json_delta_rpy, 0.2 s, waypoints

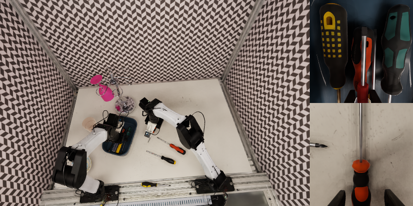R 367 -10 28, 2 0 -100, 45 89 1, 47. L 291 216 36, 19 -7 -98, -32 -95 0, 18. Camera -93 -8 993, 55 -1 -84, -7 -100 -3

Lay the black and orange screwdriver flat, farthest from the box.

{"right": {"position": {"x": -0.8, "y": -2.8, "z": -12.8}, "rotation": {"roll": -0.5, "pitch": 1.0, "yaw": 0.3}}, "left": {"position": {"x": -0.5, "y": -0.1, "z": -7.5}, "rotation": {"roll": 0.3, "pitch": 1.1, "yaw": -0.3}, "grip": 0.00}}
